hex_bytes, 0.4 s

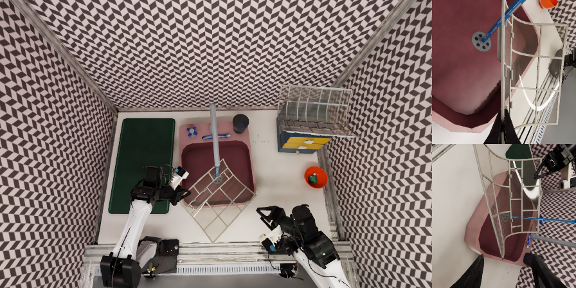R 177 926 43, -73 58 35, -39 -78 49, 51. L -126 989 137, 74 66 8, 58 -58 -56, 0. Camera 1150, 0 94 35, 100 0 0

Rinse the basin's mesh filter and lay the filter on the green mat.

7FA8068128A876267E7338577A084575C7778D4FFF
